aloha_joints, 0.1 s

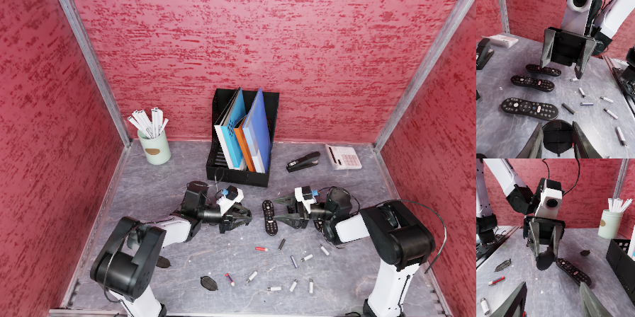R joints 15 111 37 75 -72 2, 314 -59 158, 5 100 -1, 100 -5 -1, 57. L joints -20 97 41 26 60 15, 301 40 139, 10 -96 -26, -97 -16 20, 33. Camera -111 81 910, 65 -1 -76, -1 -100 1
[-0.356, 1.695, 0.710, 0.450, 1.044, 0.262, 0.34, 0.254, 1.932, 0.649, 1.315, -1.263, 0.043, 0.58]

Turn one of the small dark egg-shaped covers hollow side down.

[-0.387, 1.827, 0.748, 0.997, 1.155, 0.053, 0.01, 0.268, 1.956, 0.676, 1.349, -1.301, 0.069, 0.58]
